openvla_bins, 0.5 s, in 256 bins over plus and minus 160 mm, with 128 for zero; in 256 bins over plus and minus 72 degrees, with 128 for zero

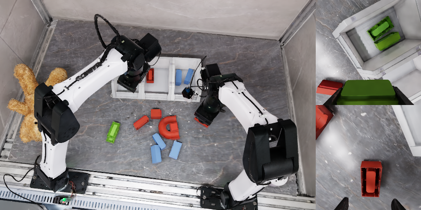R 186 41 868, -2 42 91, 61 -72 34, 56. L -89 -93 828, -11 17 98, 51 -83 20, 63. Camera 878, 2 -39 -92

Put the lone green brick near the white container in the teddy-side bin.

128 128 128 128 128 128 152 109 88 169 133 123 113 135
